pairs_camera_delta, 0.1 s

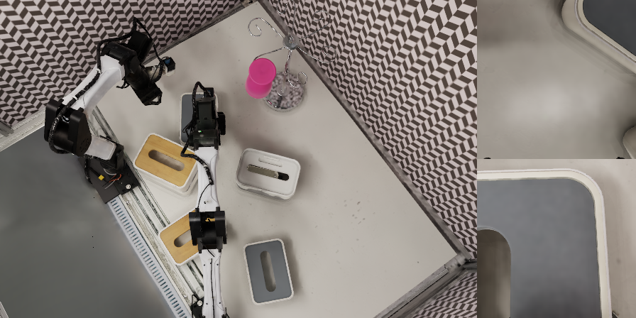R -91 -134 1415, 0 -34 94, 100 -1 0, 46. L -270 -204 1360, 21 29 93, 55 75 -36, 68. Camera 1380, 0 -26 -96

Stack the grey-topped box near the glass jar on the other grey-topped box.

R: position x=+13 y=-2 z=-35 rotation rx=+1.9 ry=-0.2 rz=-1.1 grip=-45 | L: position x=+0 y=+0 z=+0 rotation rx=+0.0 ry=+0.1 rz=+0.0 grip=+1
